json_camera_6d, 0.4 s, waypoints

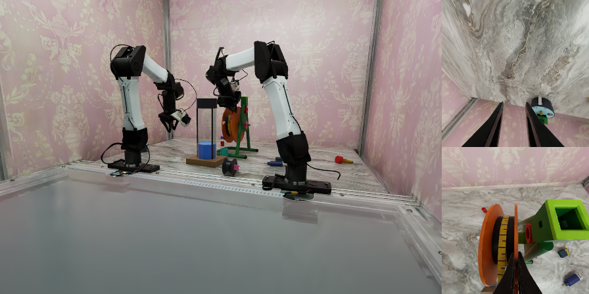R 64 -171 1195, 35 56 75, 89 4 -45, 5. L -246 -90 1281, -1 86 51, -51 43 -74, 34. Camera 273, 0 -98 -19
{"right": {"position": [0.064, -0.171, 1.195], "rotation": [0.282, -0.826, 0.489, 0.894, 0.040, -0.447], "gripper": 0.005}, "left": {"position": [-0.246, -0.090, 1.281], "rotation": [0.861, 0.270, -0.430, -0.508, 0.435, -0.744], "gripper": 0.034}}

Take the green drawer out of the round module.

{"right": {"position": [0.064, -0.175, 1.195], "rotation": [0.285, -0.828, 0.483, 0.892, 0.045, -0.450], "gripper": 0.000}, "left": {"position": [-0.360, -0.089, 1.288], "rotation": [0.686, 0.725, -0.055, -0.266, 0.179, -0.947], "gripper": 0.034}}
